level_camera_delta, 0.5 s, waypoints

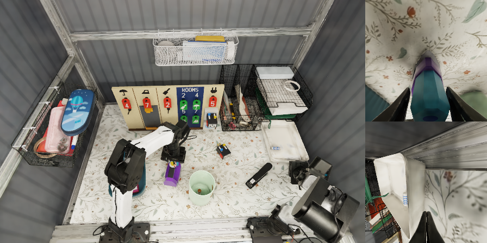R 514 857 375, 17 74 66, -1 67 -75, 0. L -56 847 409, 0 100 -4, 99 -1 -17, 61. Camera 900, -1 79 61, 100 2 0

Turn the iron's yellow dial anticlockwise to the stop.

L493409489497535501501
